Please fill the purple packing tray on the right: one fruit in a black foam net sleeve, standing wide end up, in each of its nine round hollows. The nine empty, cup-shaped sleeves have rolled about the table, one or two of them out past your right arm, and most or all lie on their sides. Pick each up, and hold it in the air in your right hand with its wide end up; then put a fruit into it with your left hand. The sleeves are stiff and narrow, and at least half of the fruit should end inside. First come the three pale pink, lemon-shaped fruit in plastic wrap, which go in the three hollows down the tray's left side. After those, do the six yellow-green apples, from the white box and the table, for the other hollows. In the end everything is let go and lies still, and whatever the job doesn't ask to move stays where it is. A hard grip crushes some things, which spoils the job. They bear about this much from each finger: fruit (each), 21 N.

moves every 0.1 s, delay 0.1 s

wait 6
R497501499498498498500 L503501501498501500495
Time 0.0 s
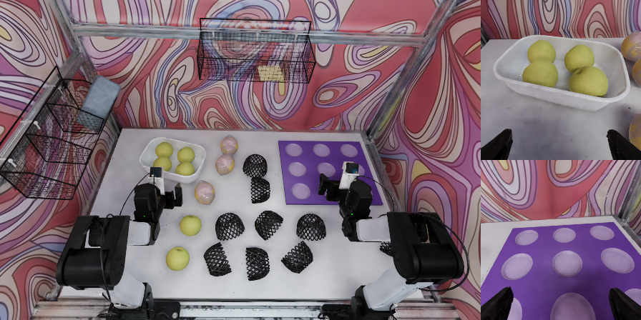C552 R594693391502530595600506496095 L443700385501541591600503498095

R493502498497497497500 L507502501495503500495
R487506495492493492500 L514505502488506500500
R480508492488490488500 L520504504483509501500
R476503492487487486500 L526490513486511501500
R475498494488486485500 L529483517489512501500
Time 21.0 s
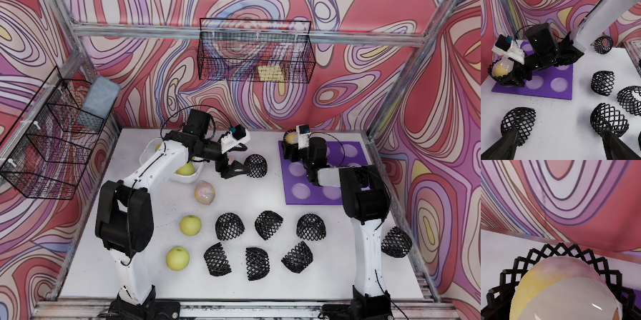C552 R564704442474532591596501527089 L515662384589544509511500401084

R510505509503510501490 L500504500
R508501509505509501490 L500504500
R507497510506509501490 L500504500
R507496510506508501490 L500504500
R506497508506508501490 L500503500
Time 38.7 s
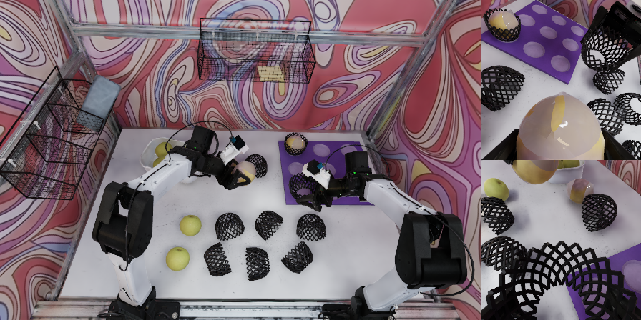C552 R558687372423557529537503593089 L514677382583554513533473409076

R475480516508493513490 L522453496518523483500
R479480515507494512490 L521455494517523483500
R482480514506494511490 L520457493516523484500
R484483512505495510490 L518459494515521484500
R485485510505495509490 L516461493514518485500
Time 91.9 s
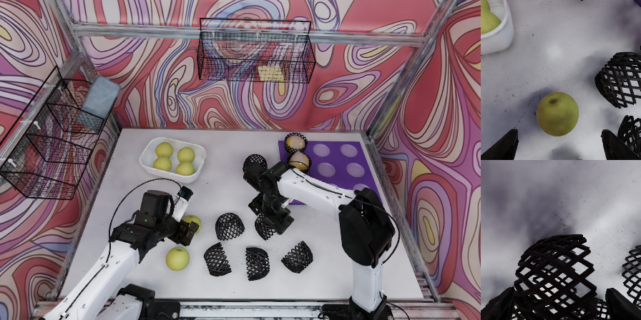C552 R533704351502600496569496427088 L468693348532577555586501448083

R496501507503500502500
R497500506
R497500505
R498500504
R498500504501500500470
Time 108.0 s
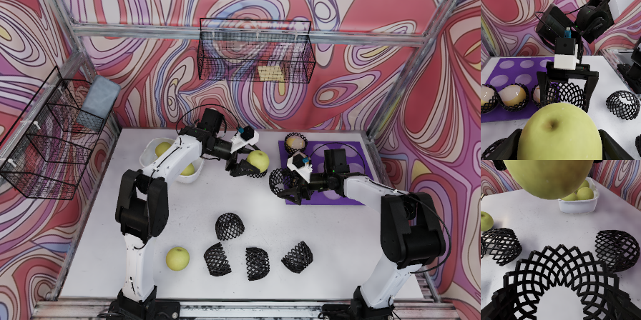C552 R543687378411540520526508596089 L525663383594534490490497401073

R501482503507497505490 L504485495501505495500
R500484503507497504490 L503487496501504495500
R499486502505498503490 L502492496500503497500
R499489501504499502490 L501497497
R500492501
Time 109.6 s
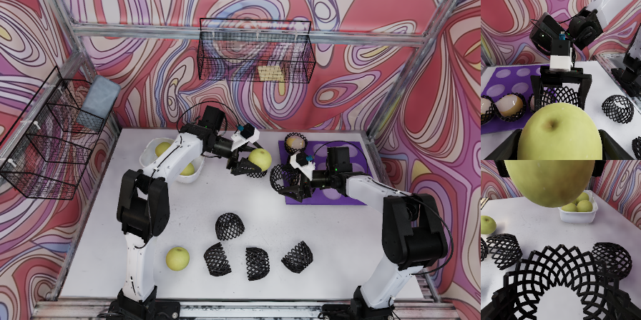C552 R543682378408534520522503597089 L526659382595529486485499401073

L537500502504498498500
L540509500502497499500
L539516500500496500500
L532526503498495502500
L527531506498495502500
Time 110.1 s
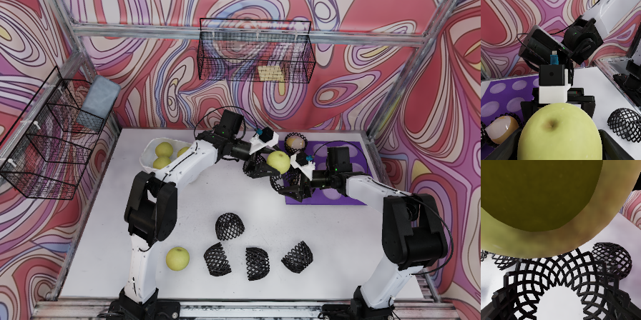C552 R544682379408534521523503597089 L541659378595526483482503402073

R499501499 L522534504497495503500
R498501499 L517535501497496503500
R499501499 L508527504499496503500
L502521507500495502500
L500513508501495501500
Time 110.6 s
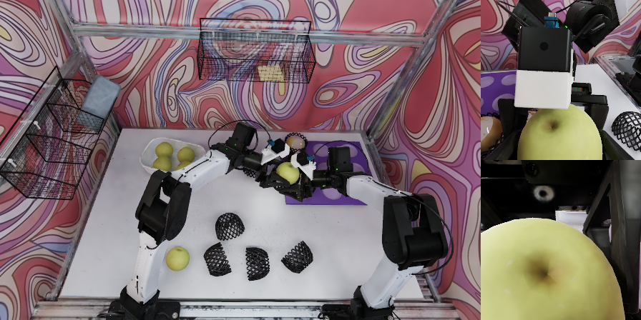C552 R544682379409535521523503597089 L548670377594528482482498402073

L499510507501495501500
L498508507501496501500
L498508506501496501500
L498508506501496501500
L498508505501496502500
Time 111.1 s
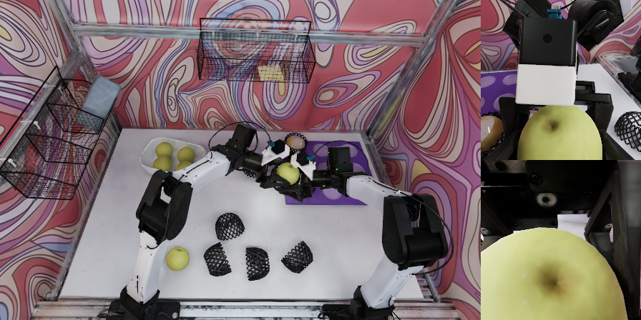C552 R544682379409535521523503597089 L549671377595528483483498402073

L498506505500497502514
L499503504500498501508
L499501502
R499497500 L498502502
R499497500 L498503501
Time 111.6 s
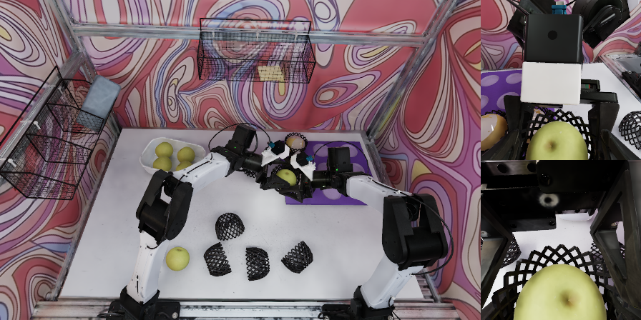C552 R544683379409536521524504597089 L549672378595528485485500401081

R499497500 L498503500
R499497500 L498503500
R499497500 L494501501
R499497500 L490498503
R499498500 L482495503498498502500
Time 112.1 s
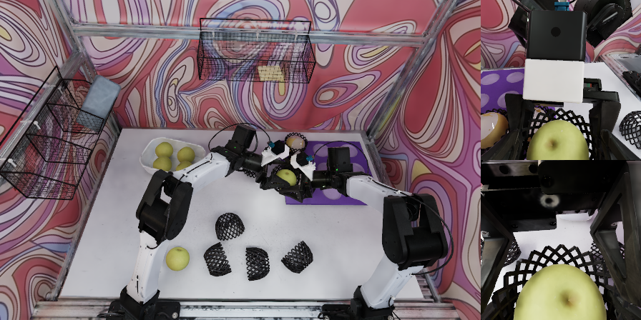C552 R544683379409536521524503597089 L548672379595529486486499401081

R499498500 L475491502498497503500
R502498502 L468486500500496504500
R505497504501501500490 L461482499500495505500
R513496510501503499490 L458480500502493505500
R518494516501505498490 L458480502504492505500
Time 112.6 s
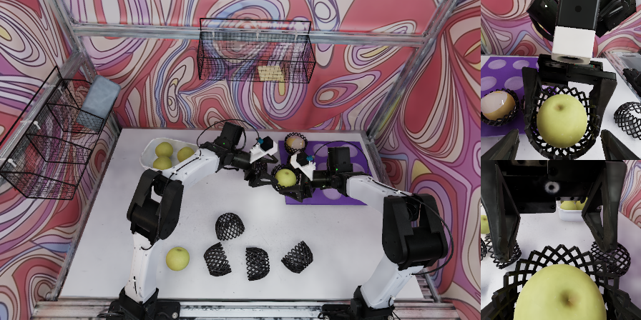C552 R544683379409535521524503597089 L537672381594533491493493400081

R528492524502508497490 L464483501505492505500
R532492527503509496490 L470485500505494505500
R534496528502510495490 L475488499504495505500
R535500529501511494490 L478489499504496504500
R535503530499512493490 L482490498503497503500
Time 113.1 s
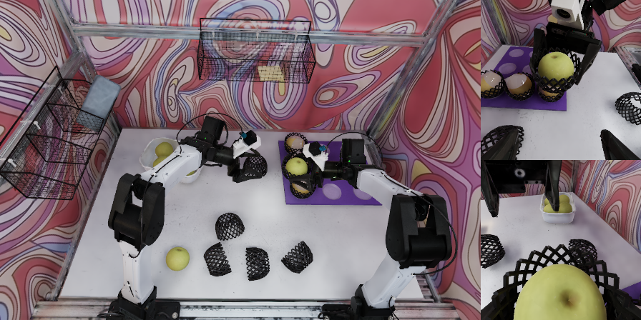C552 R554676388412534532533497594089 L524668384592540502504495400081

R536506530499512493490 L485490497503498503500
R537508532499514494490 L488489496503498502500
R537509533501515495490 L489489496503499502500
R537511536502517497490 L489488496504499501500
R538509541505519499490 L488487497504499501500
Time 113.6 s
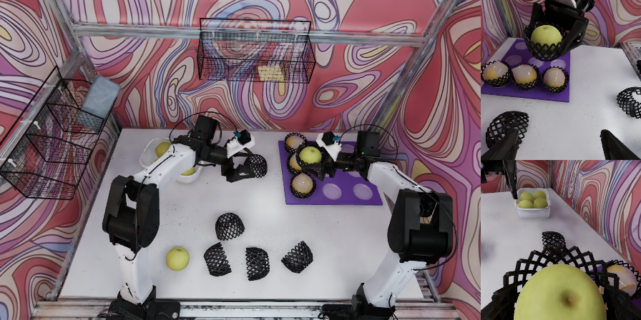C552 R567674398418536545546492589089 L519668385590543506508495400081

R528507534504516499490 L491488497504499501500
R529510532503517500490 L492488496504499501500
R531515531501518502490 L492488496503499501500
R537521533499521503490 L493489496
R541527534498523504490 L495489497503500500500
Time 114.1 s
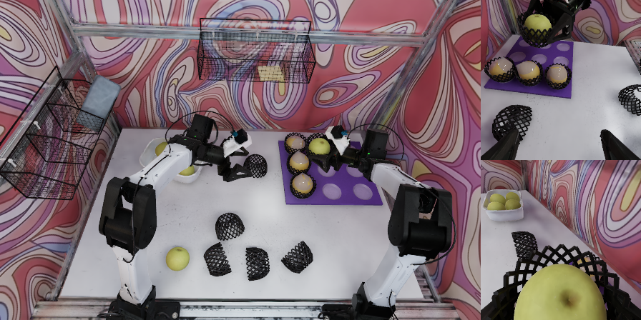C552 R576675408426532560560488579089 L517668385589545508511496401081

R543527534498525504490 L497488496504501499500
R542525534498525504490 L498488496504501499500
R541522534499525504490 L499488495504502499500
R542521534500525504490 L499488496504502499500
R544521535500526504490 L499489496503501499500
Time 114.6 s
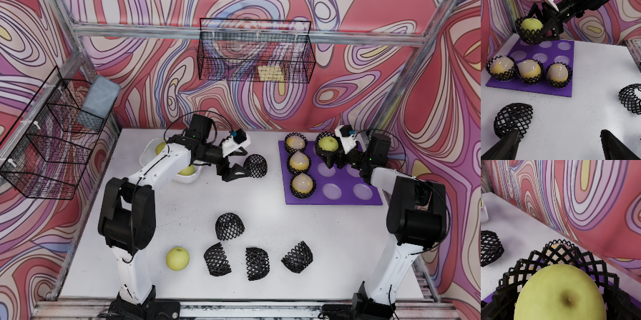C552 R587682417439530573576495565089 L516668385589545509512496401081

R545520535500526504490 L499492498
R542517537500526503490 L500496499
R539512539502526502490
R531510540502526500490
R525510540501527499490
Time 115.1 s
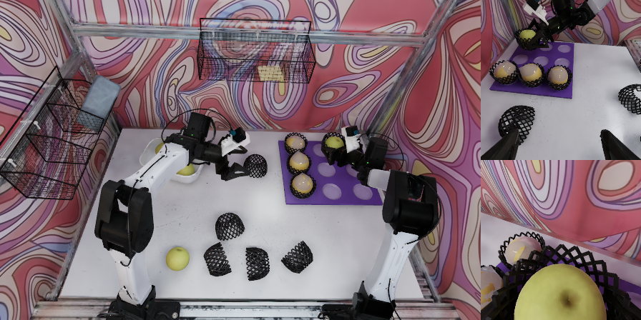C552 R599692429458531585590503543089 L515665384589545510511499401081

R509512538499525498490
R494513535498521498490
R494511526498517498490
R499516521497516498490
R507521518497516498490
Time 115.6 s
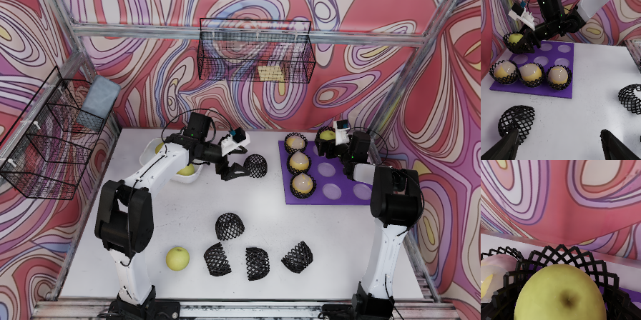C552 R595695440473534590596503527089 L515665384589545510511499401081

R510523517497515498490
R513519513498513498490
R512516510499511498490
R509512509500509498490
R508511509501508498490
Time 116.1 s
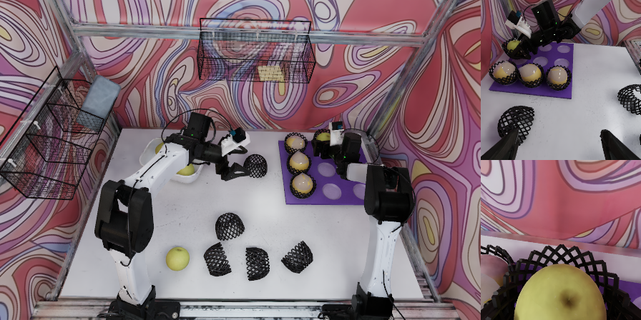C552 R595702442482538591598504518089 L515665384589544509511499401081

R507512509502507498490
R508511509502507498490
R508510509503507497490
R508507509504507497490
R508503509505506497490
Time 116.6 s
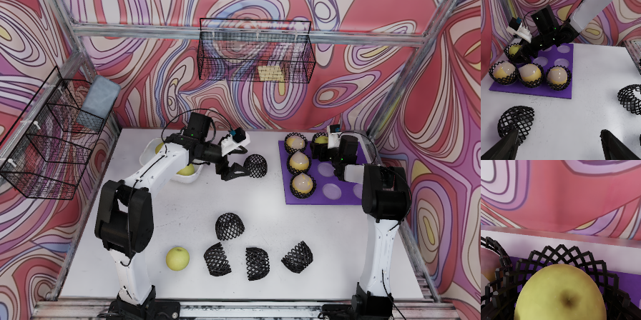C552 R595707442483541590599504517089 L515665384589544509511499401081

R508499509505506498490
R509499509504506498490
R509498509504506498490
R508499509504506498490
R509499508504506497490
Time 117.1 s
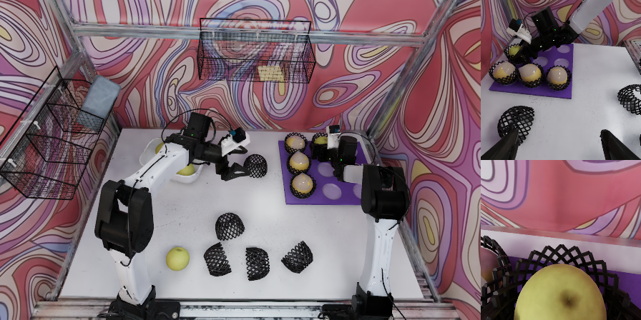C552 R595708443483540590599504516089 L516665384589544509511499401081

R507499507503505498490
R505499504502504498490
R503497503502502499490
R501496502
R500498501
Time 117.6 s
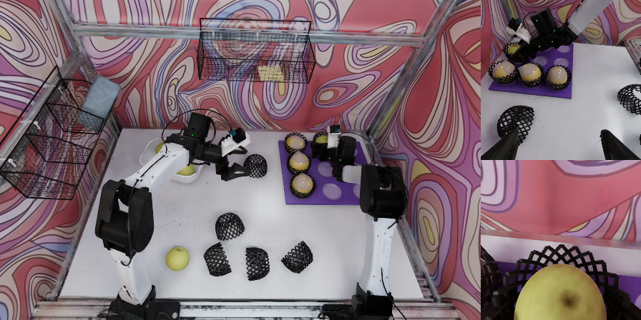C552 R597708445488538592599501512089 L516665384589544509511499401081

hold
hold
R499502499
R499502499
hold
hold
R500502499
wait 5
R500503499 L497501497500499501500
R500505499 L495502494499498503500
R500508499 L488507487496495507500
R500511498 L480511479493491512500
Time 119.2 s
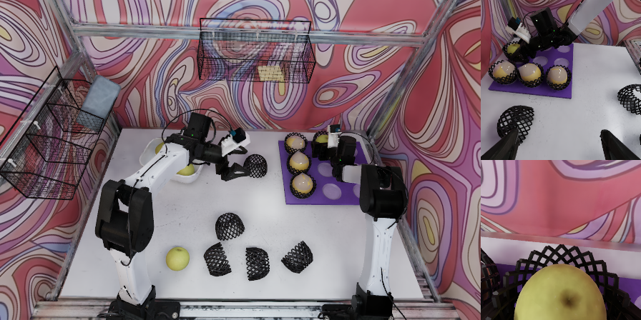C552 R597708445489537592599501512089 L516665384589544509511499401081

R500510499 L473514469491488516500
R500507499 L469511463491486518500
R500504499 L476506471494489515500
R500504498 L474508471493488515500
R500504498 L472513470491487517500
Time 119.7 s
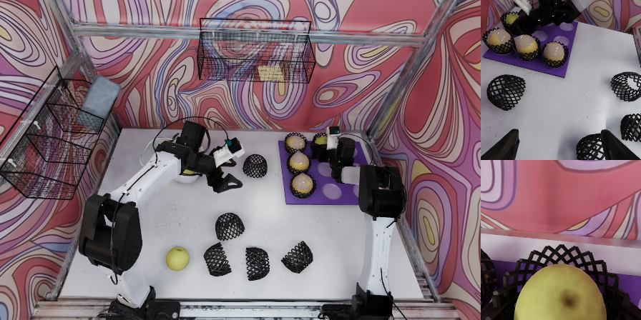C552 R597710445489538592599501512089 L507669375580559514524491403081

R500504498500500500514 L467519462489486519500
R500504498500500500507 L465516459489485520500
R500505498500500500505 L464515459489485520500
R500509496 L464516459489485520500
R500513495496500500500 L463518459488485521500
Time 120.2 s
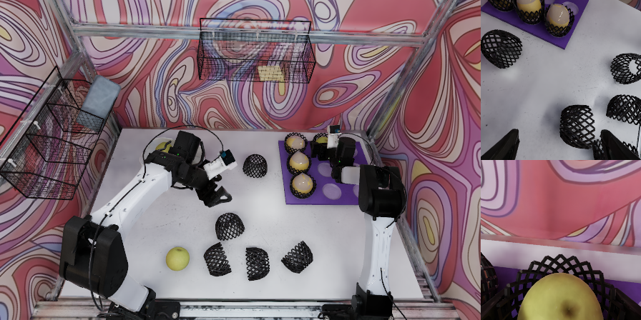C552 R597708446489534593599500512095 L497674363564575517541486410081

R500514494495500500500 L462520458488484521500
R500512495495500500500 L461519458488484521500
R500510496496500500500 L461518457488484521500
R500508497497500500500 L461517458489484521500
R500506498 L460517457489485521500
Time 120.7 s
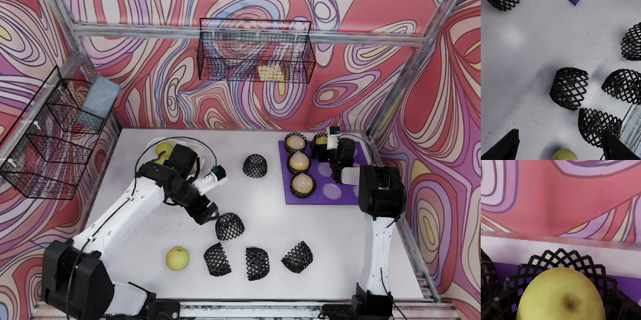C552 R597710445489536593599501512095 L486679350544589515558485420081

R501506498 L460518457489485521500
R503505497 L459517457488484522500
R504505492 L462516460489485521500
R505505488 L463515462491485519500
R505494481 L466514466492487517500
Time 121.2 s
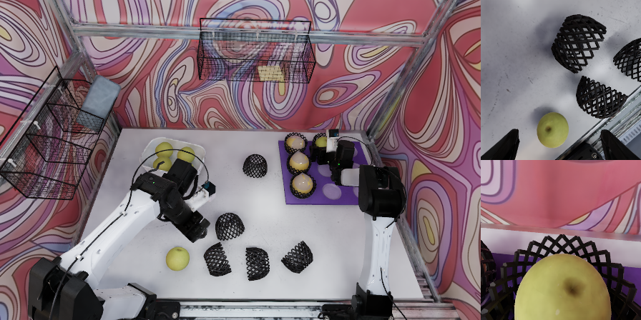C552 R597714442489540591599502512095 L476684337523597509573489433081

R505478479504500500500 L469513469493489515500
R506467472 L473512474494491514500
R507456470500499500500 L476512476495493513500
R507454480 L480509481496495511500
R506452478499494499500 L482507484497496509500
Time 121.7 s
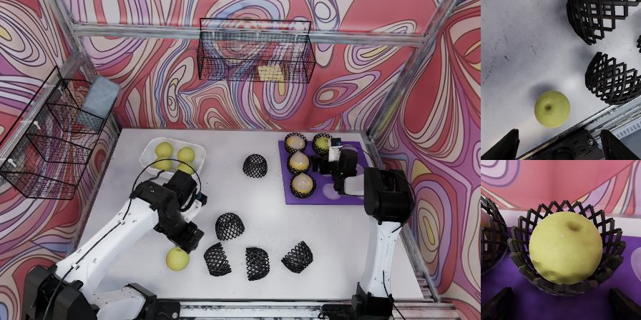C552 R598714431489544589599502511095 L469688330510599504582494443081

R505457472495489498500 L483507486498497508500
R503468475495489498500 L485507486498498507500
R506475471493487497500 L485507486498498507500
R506483465490484497500 L486507487498498507500
R504487468490485497500 L486506487498499507500
